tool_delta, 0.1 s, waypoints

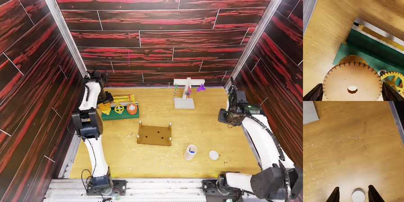R 394 671 416, 13 90 41, 95 1 -32, 40. L -316 742 574, -8 99 14, 86 0 51, 77. Camera 885, -1 77 63, 100 1 0

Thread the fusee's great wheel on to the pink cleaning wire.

R500500500500500500501 L498504497499500500460
